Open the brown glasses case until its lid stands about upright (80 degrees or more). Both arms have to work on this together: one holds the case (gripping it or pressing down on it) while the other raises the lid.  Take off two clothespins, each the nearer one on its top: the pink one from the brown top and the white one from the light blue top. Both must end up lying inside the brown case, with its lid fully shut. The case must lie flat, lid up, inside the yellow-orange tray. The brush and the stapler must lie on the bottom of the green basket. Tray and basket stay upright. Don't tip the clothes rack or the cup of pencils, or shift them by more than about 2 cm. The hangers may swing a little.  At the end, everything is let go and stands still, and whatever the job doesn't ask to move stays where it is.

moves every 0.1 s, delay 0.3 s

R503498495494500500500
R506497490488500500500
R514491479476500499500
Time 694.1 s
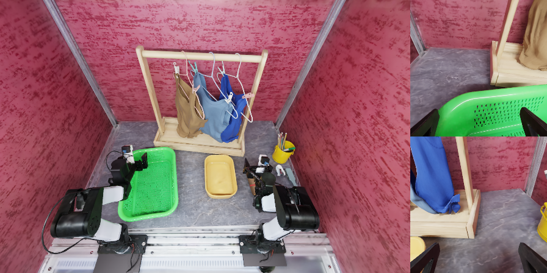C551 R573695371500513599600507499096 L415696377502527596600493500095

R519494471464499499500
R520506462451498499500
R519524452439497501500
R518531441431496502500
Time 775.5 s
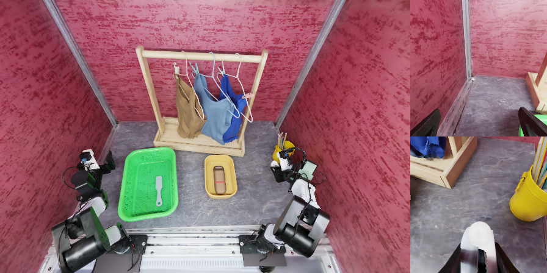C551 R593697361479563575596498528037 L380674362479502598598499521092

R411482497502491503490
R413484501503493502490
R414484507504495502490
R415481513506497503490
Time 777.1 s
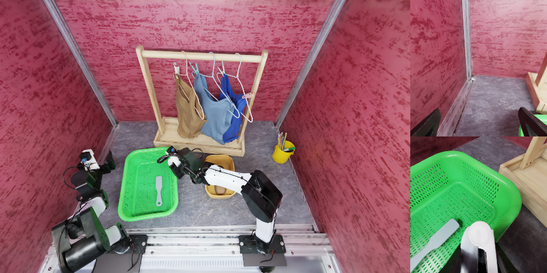C551 R461692360435559548560501580037 L380674362479502598598499521092

R449520513500498498490
R468528512499500496490
R487524509499501496490
R492513509
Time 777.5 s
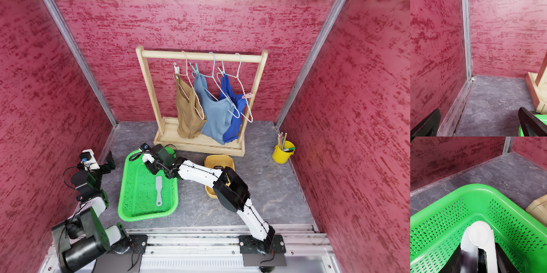C551 R430693364428555543552501585037 L380674362479502598598499521092

R494498508
R494487508503501503490
R494484507503501503490
R495485507503501503490
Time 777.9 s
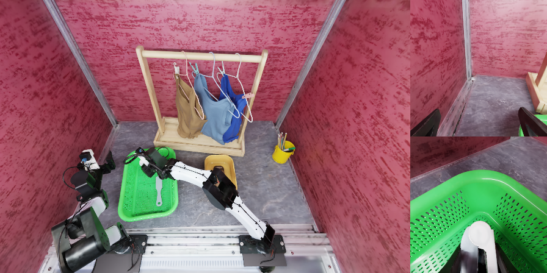C551 R426705365432561540551501586037 L380674362479502598598499521092

R496488506503501503490
R496490506503501502490
R496491506503501502490
R497492505502501502490
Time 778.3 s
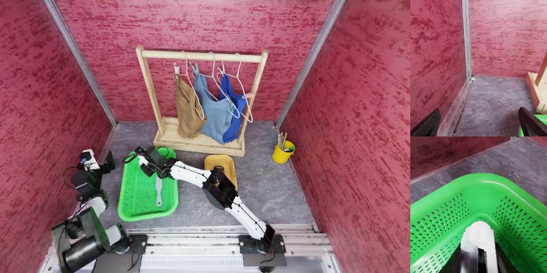C551 R425703365432561540552501586037 L380674362479502598598499521092

R499496503
hold
hold
R500506501
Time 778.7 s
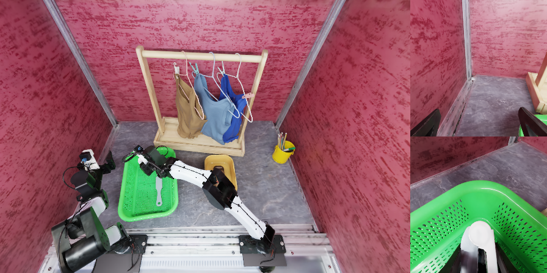C551 R424701366431559542552500585037 L380674362479502598598499521092

R500512501500500499490
R500527501498500497490
R501541500497500494490
R502546500496500494490
R501543499497500494490
R501529500498500497490
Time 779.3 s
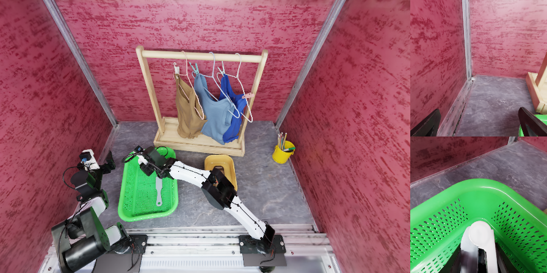C551 R424704367432560542552500585037 L380674362479502598598499521092

R499517500
R498508501
R498507501
R499508500
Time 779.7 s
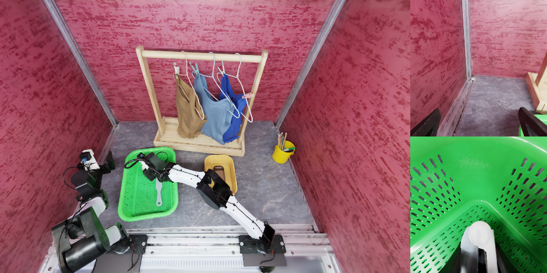C551 R425719366436566539553500585037 L380674362479502598598499521092

R501511499
R502511498
R503510498
R503510498499499498515
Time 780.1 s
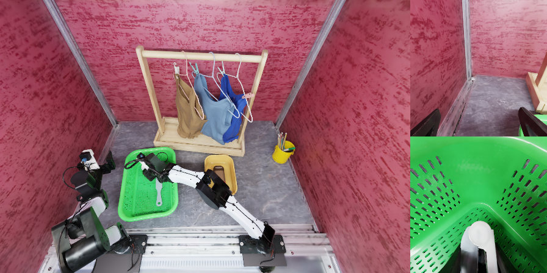C551 R424720367435565540553500585037 L380674362479502598598499521092

R503511497499499498515
R503511497498500498512
R504511497498500498500
R504510497498500497500
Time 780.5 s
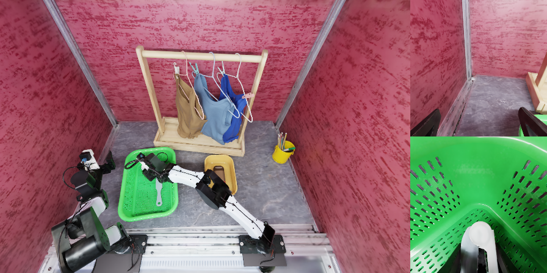C551 R424720367435564540553500585044 L380674362479502598598499521092

R503508498
R502504499
R501501499
hold
